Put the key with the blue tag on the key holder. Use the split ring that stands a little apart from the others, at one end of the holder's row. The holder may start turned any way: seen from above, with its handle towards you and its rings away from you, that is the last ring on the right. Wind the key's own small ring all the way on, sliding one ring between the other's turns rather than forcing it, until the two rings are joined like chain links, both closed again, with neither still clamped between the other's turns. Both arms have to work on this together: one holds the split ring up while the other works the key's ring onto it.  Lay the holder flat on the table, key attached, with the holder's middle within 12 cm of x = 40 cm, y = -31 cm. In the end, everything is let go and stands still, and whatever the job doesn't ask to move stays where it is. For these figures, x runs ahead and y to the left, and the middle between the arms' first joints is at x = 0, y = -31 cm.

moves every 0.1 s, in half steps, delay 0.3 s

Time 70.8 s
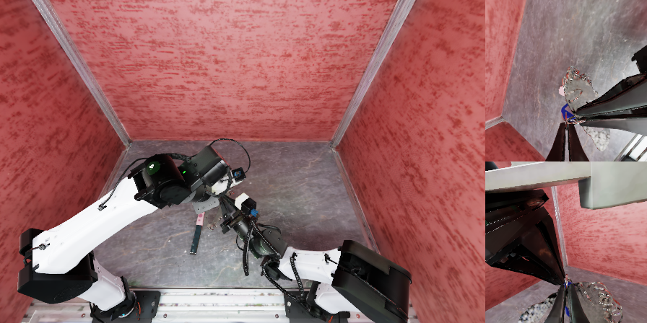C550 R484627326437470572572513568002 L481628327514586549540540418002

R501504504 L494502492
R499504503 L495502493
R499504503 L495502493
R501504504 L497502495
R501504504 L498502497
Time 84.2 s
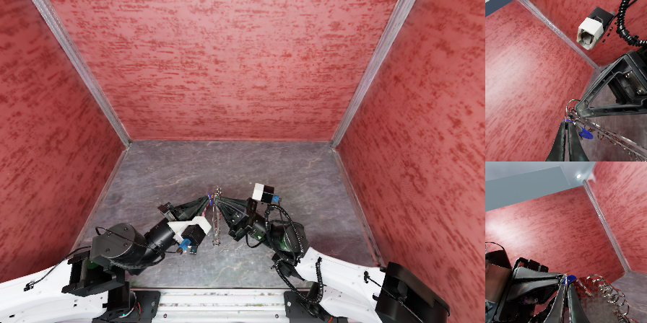C550 R486608312418456537519540590002 L481607310569497572550574455002

R510476483500482507500 L517464479530532487500
R508474480500482507500 L516462477530532487500
R507476478500480507500 L515464475530532487500
R505482482499484506500 L512470479525526490500
R504490488499488503500 L511480485517518493500
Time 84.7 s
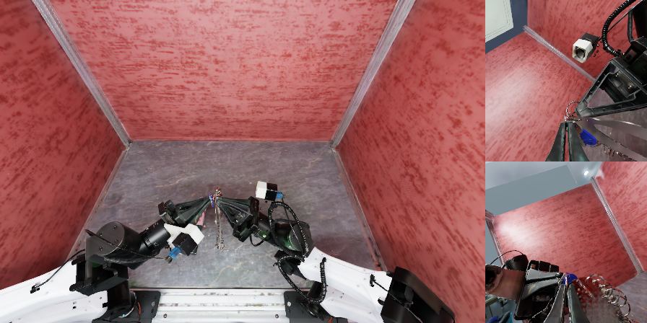C550 R487606310416453529509540591002 L482604308579484559547578458002

R503496493498494501500 L510486490512512496500
L508492494509508499500
R499506503 L507496500507504500500
R501508504 L506498501507504500500
R499508506 L506496501
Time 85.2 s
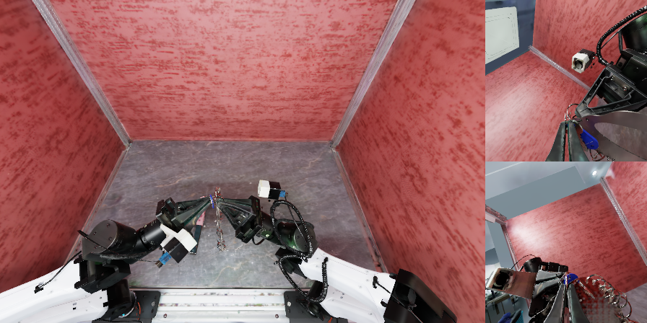C550 R488602307416450523502539592002 L483601305584477550546579459002

R499508506 L503494501
R499508506 L500492500
R498508504 L499492498
R498510504 L500496500
R497510502
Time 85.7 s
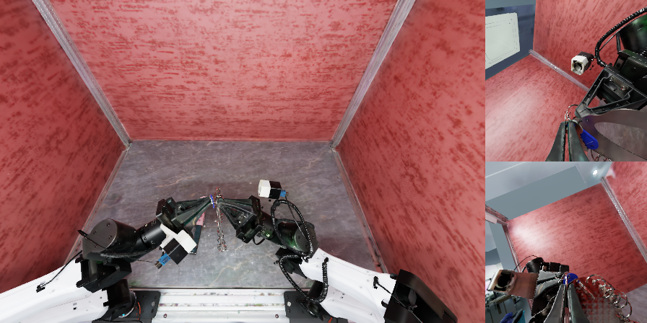C550 R488602307416450523502540592002 L484600305584475548546580461002

R497510502
R495510503
R496504498498494497500 L501492494505506497500
R499498491499490498500 L503486491511514495500
R500490486497486499500 L504480485517520493500
R500484478498482501500 L504474478520526491500
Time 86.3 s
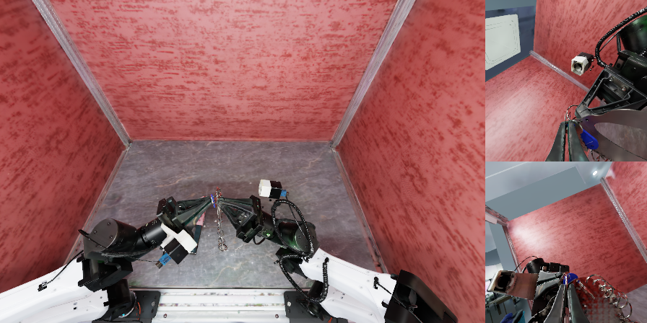C550 R488602307417450523502540592002 L484600305585475547546580461002

R497480471499478503500 L506472474520528491500
R496482469500474500500 L507472471520530491500
R496484469500474500500 L507474471519530492500
R497482468500474500500 L507476471519530492500
R496480466500474500500 L506474469517530493500
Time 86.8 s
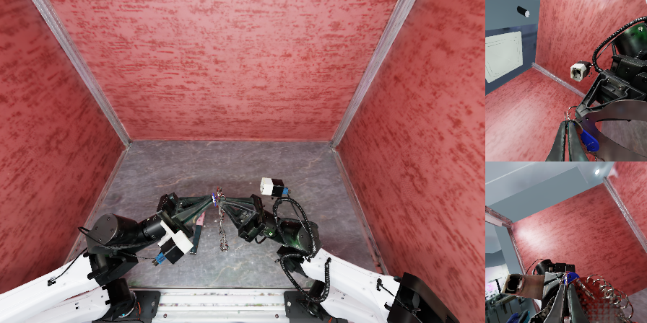C550 R489599306416449519495541591002 L485598303588467533544583465002

R495480465500474500500 L506472469517528493500
R493480466500474500500 L506472469515528494500
R495480467500474500500 L507470471515528494500
R496480469500474500500 L508468473514526495500
R495480472500474500500 L509470474512526496500
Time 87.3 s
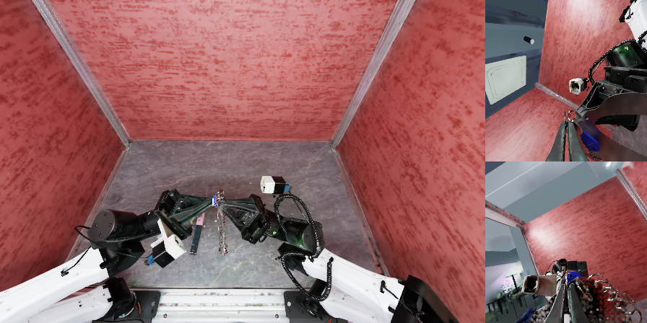C550 R489595302416447509484540590002 L485594299590459514543585469002

R493482473497476499500 L509472477511524498500
R494484477497476499500 L508472480509524499500
R494492485496484498500 L506480488503516501500
R493498493496488498500 L507488495497510499500
R493504500496494498500 L505494504493504500500
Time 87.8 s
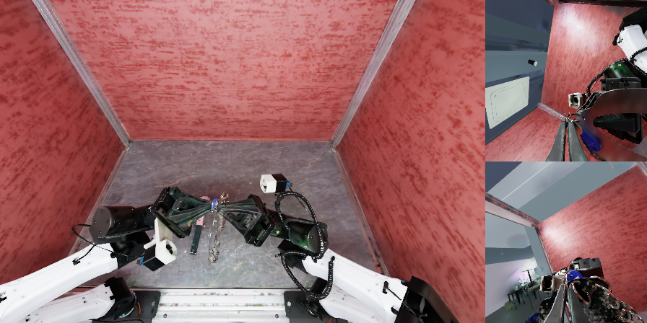C550 R490590296417444497471538588002 L486589294589455494542587474002

R491504504495496496500 L505494507491502501500
R492504506496498498500 L504494509489500502500
R491506508493498497500 L505494511489498502500
R492506510493500497500 L505494511489498502500
R492504510493500497500 L506494513489498502500
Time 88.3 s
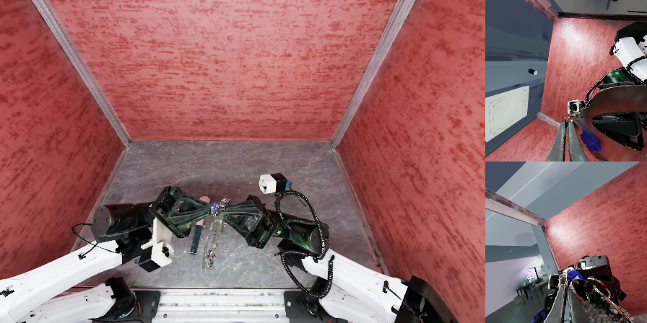C550 R490589294417444493467537587002 L486588292588455487541588475002

R492504510493500497500 L506494513489498502500
R492506510493500497500 L506494513489498502500
R492504510493500497500 L506494513489498502500
R492504510494500499500 L505494514489498502515
R492504510 L505494514489498502515
R492506510 L506498513489498502510
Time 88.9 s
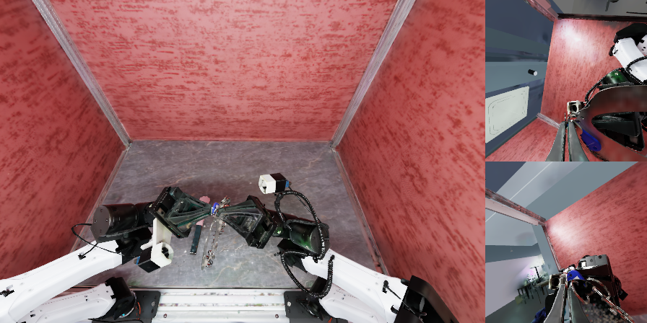C550 R490589294417445492467538586002 L486588292588455487541588475002

R494504509 L510504515486498505500
R494504509 L510504515486498505500
R494504509 L510504515486498505500
R494508512496506498500 L497518524483494507500
R494510516498510497500 L487530531480490506500
R493520525497514495500 L486538539474482508500
R493526529498520497500 L489540544470476509500
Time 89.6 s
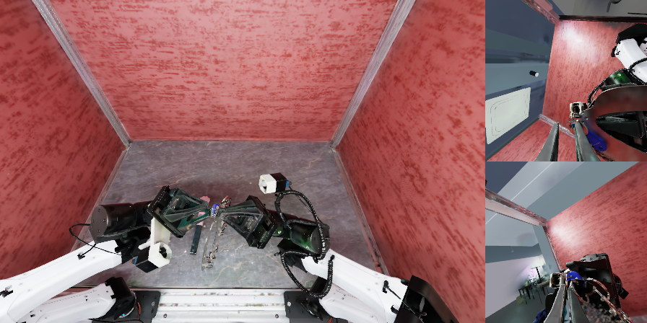C550 R490589294417444492466538586002 L485587292588454486542587476016

R498528528501522497500 L495536549466470507500
R505522518507522500500 L494534562463462506500
R511512509512522504500 L497534573462454504500
R513506505516522506500 L495536581460450506500
R515504504517524508500 L495538584458444507500
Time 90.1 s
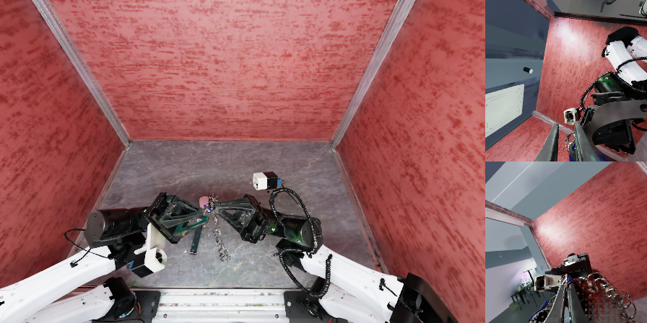C550 R487596301413451503476548585002 L483592290590459489537588471016

R514500503520524508500 L493540585457438508500
R514500503520524508500 L493542585455434509500
R513500501521522505500 L492548591455432512500
R510500500521522505500 L489554597454430515500
R509500499521522505500 L486556600454428517500
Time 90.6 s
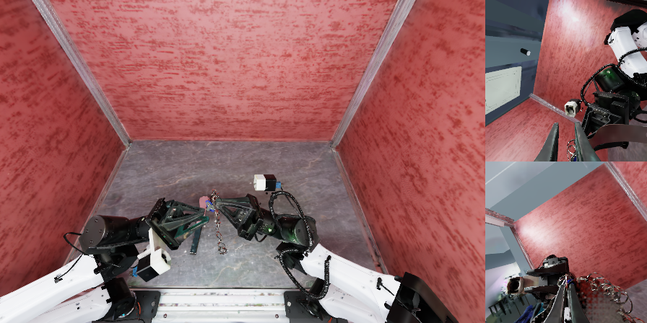C550 R486602307412455517492549587002 L483596293592462507538585465016

R509498499519522506500 L483552595455428519500
R511498498519522506500 L476542589458430519500
R512494499519524506500 L471530585459430518500
R512494499519524506500 L466528584461430517500
R512492499519524506500 L465530580460432520500
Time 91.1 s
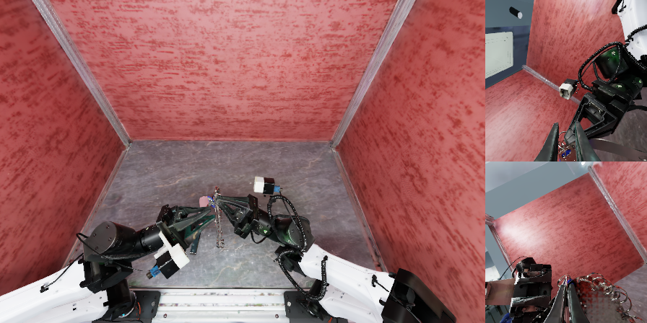C550 R486608312414459530507548587002 L485603298591476534539581455016

R512492499517522508500 L465536580459432521500
R512490499517522508500 L463534577460434523500
R512486499519520506500 L462538575459434526500
R513482498519520506500 L458538573460434527500
R512478496520518508500 L456538567462436529500
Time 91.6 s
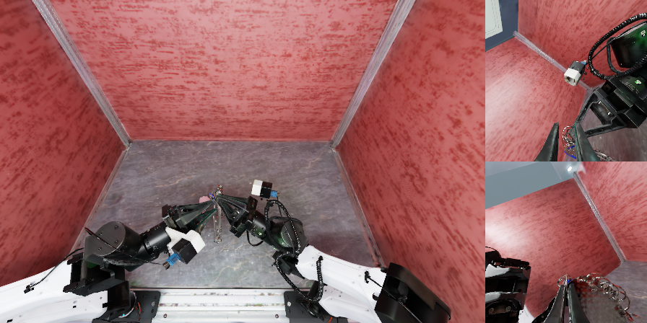C550 R485615318418464545525548584002 L486605304581496558541575448016

R509480496519518506500 L452534565463436528500
R508482497519518506500 L450530561464438529500
R510476493518516509500 L450532558470444530500
R512470492520514511500 L449532552476450529500
R514462488521510512500 L447530546484456526500
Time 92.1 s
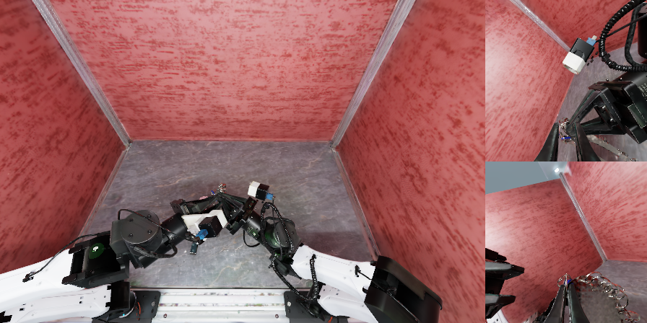C550 R485620322423469556540546580002 L488610312565525572541568440016

R514456485522508514500 L447524544487460523500
R512454482523508516500 L449516545490462521500
R509454482521506517500 L451508548493462522500
R510452479521504517500 L453506545496464519500
R511444478522500519500 L454502539500468514500
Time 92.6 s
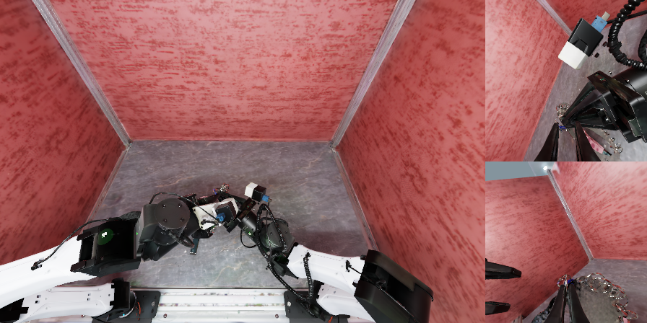C550 R485625326428473564550544574002 L488615315552544573538564433016

R512438472524498520500 L451498534505472511500
R508438470521496520500 L452492533508472509500
R508438470521494520500 L455486533509474506500
R507440468521492520500 L457484532511474505500
R510440472521494520500 L463484531511476505500
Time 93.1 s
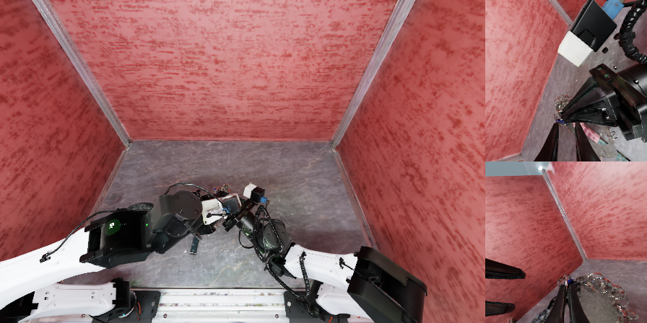C550 R485626327431474568555543572002 L487618317546552572537562431016

R510446476518494519500 L470488523511480505500
R511456480516496516500 L478490518509486503500
R510466486511496512500 L483494514507490503500
R508478490506498508500 L490496510504494502500
R504486492503498505500 L495498503
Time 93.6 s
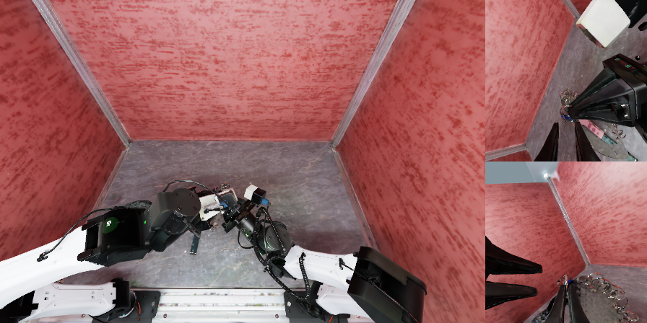C550 R485621325432467565552541575002 L484617320539551577541565436016

R502494496
hold
R498504501
R498506501
R498506501
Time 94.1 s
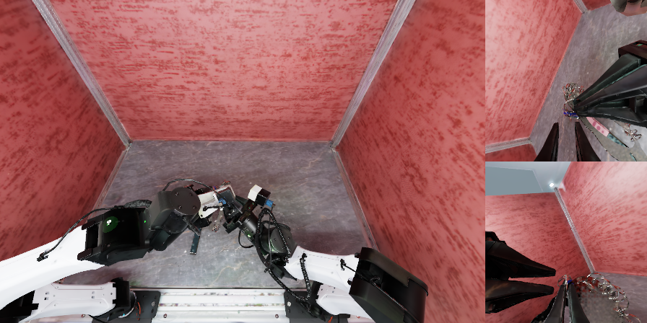C550 R486618323433461563549540577002 L482616321536550579543566439016

R498506501
R498506501
R498504501
R499504503
R499504503
R499504503
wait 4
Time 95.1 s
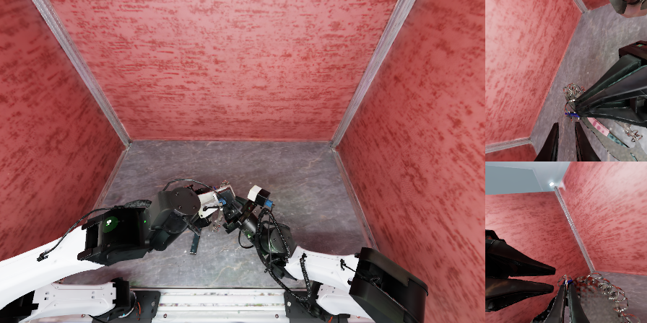C550 R486618323432462563549540577002 L482616321536550579543566439016

hold
L500500500499488498495
L502502499498476497495
L501504502495466496495
L499510506493460497500
L491512508493454497500
L487512506493452497500
L483510504496462498500
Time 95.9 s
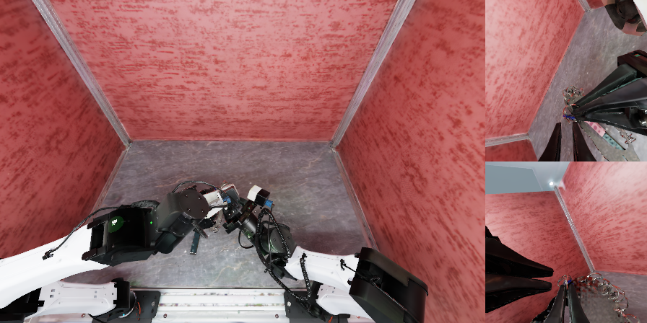C550 R486619323432462563549540577002 L484616320530551580549564441010

L481510504498474501500
L478510503501484502500
L485504503502488503500
L491502504504492502500
L491502504504492502500
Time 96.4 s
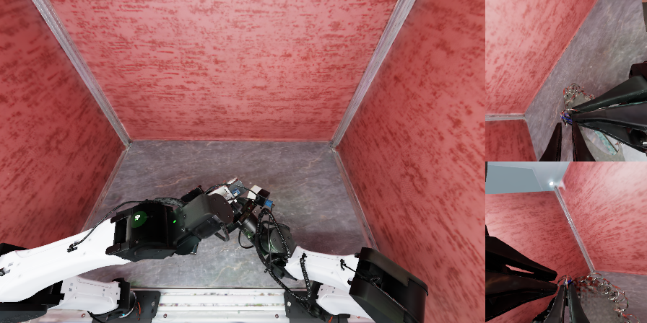C550 R486619323432462563549540577002 L484617321518554582560561447010

L495504503504494502500
L497504502
L501506502
L501506502
L500506500
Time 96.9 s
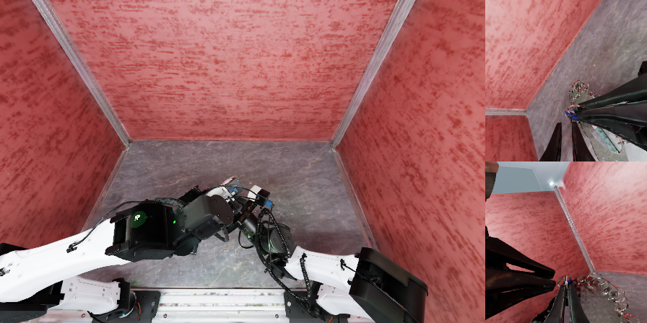C550 R486619323432462563549540577002 L483616321514553584562561451010

L500504500
hold
hold
hold
hold
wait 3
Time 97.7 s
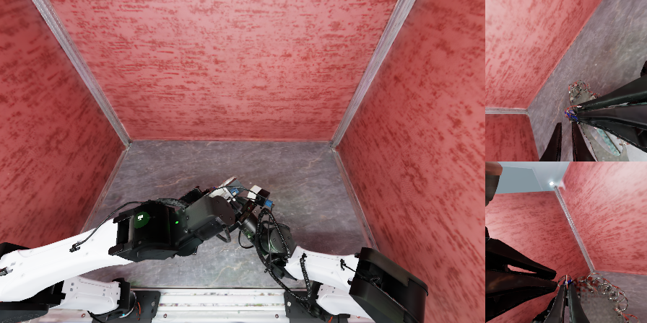C550 R486619323432462563549540577002 L483617322513553584562562452010

hold
L500502500
L500504500
L501504502
L502500503
L502498506
L503498508
L503498505
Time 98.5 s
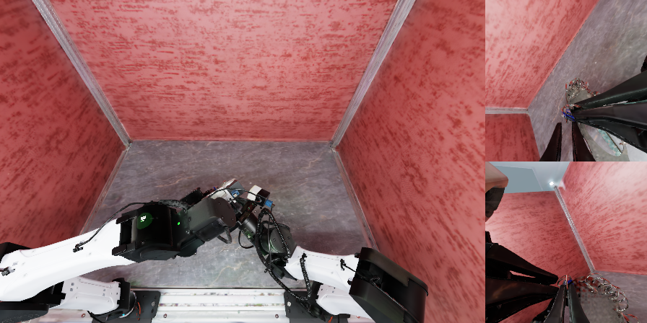C550 R486619323432462563549540577002 L483619322512553584561563451010

L503496505
L502496503
L502496503
L502496503
L501496504
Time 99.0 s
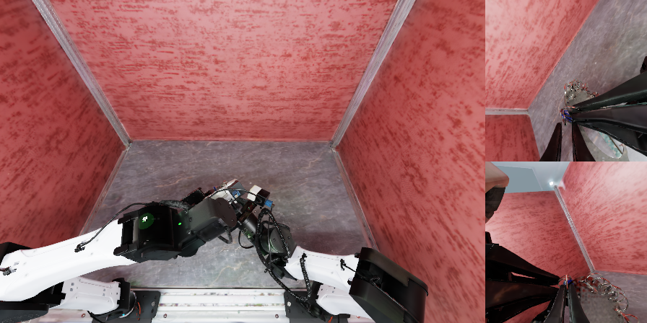C550 R486619323432462563549540577002 L483619322513553584560563451010

hold
hold
hold
hold
hold
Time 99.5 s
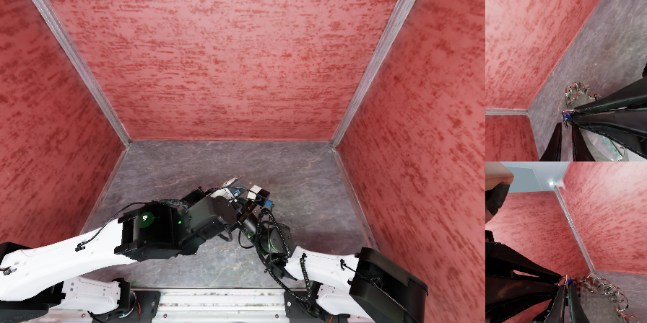C550 R486619323432462563549540577002 L483619323513552584561563452010

hold
hold
hold
hold
hold
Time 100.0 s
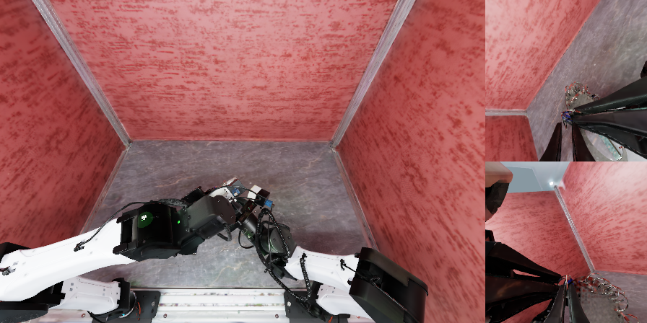C550 R486619323432462563549540577002 L483618322514553584561562451010

L497500499
L496502501
L496502501
hold
L501498502500500500495
L501498502500500500495
L501498502500500500495
hold
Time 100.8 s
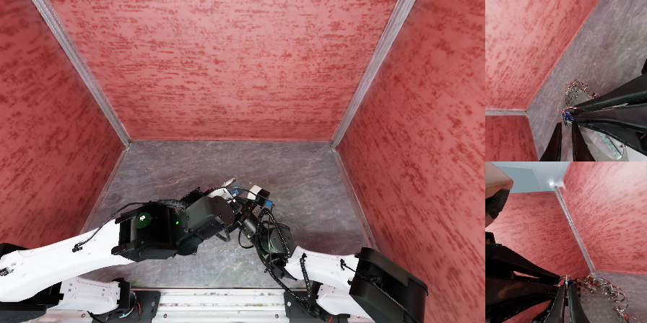C550 R486619323432462563549540577002 L483619322514553584561562451005

hold
hold
L501498502500500500505
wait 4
R499496496500496500500 L501494497509508496500
R500492493501494502500 L500490493519514492500
R500490490501490502500 L499486488525520487500
R503486486501488502500 L503482486529524485500
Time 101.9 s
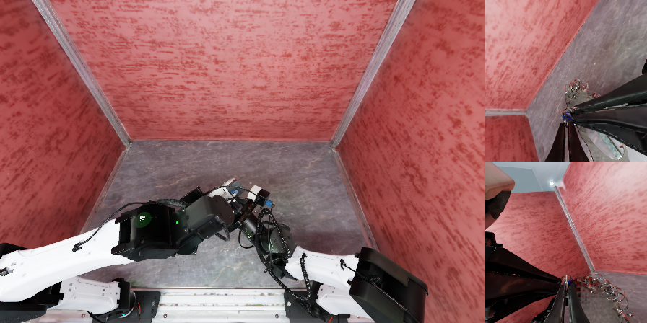C550 R486619323432462563549540577002 L483619322514553584560562450003

R505482487501488504500 L504474488530526484500
R508482487501490504500 L506472488530526484500
R508484490499490503500 L508472487531526486500
R509486492499492503500 L511474488531528486500
R509486489499490503500 L511472485533528485500
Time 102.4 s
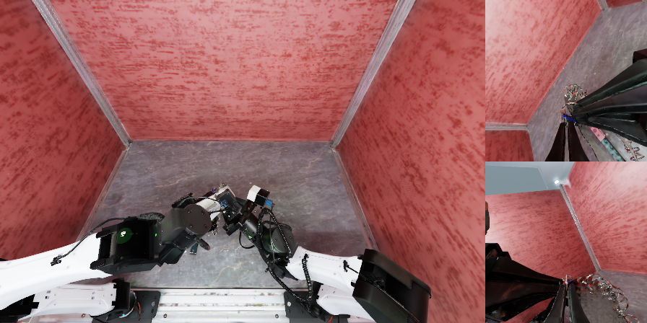C550 R485617321428461557543540581002 L481618320530539587558565450003

R509484489499488503500 L512470482533528485500
R510484486498486504500 L514468481533528485500
R510484486498486504500 L514466481531528486500
R509484484498484504500 L514466481531528486500
R506486484499484503500 L512466479531528486500
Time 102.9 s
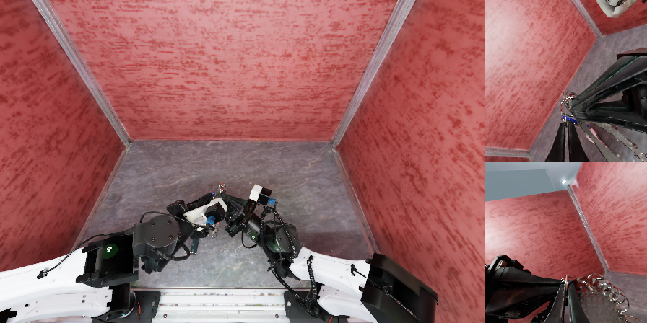C550 R486614318425459552536540584002 L481616317545523586555569453003

R506488484499484503500 L511468478531530486500
R505488482499484503500 L512466475531532486500
R505484482499484503500 L512466475531532486500
R506482481499484503500 L512464472530534484500
R506480481499484503500 L511464470530534484500
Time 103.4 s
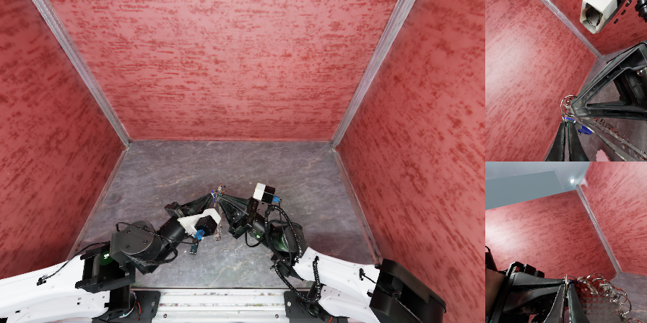C550 R486610315421456543525541588002 L482612315560504580552574457003

R505480482498482504500 L510462469529534485500
R504486488498488501500 L508470473523526487500
R501490494498492501500 L506476477515518490500
R501492497 L504480481510512490500
R500494500 L501482484508508490500
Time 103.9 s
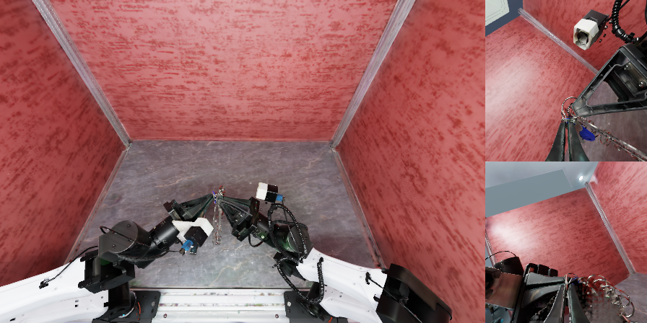C550 R487608312419454535515541590002 L483609312573491568548578459003

R499496503 L501484487506508491500
R499498503 L499486488506506491500
R501498504 L500488490504506492500
R499502506 L500490493504504495500
R499504506 L499492496
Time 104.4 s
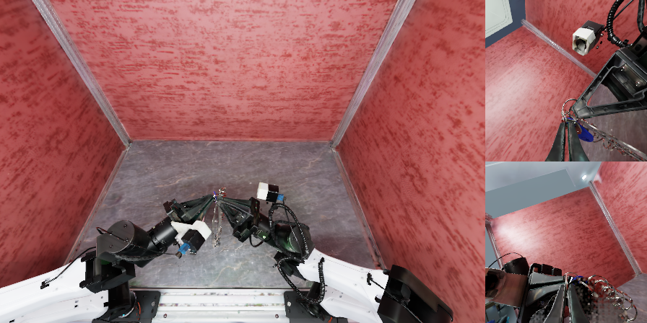C550 R487606311418452532512540591002 L484607311575487565548578460002

R499506506 L499496498
R499508506
R498508504
R498508504
R498508504
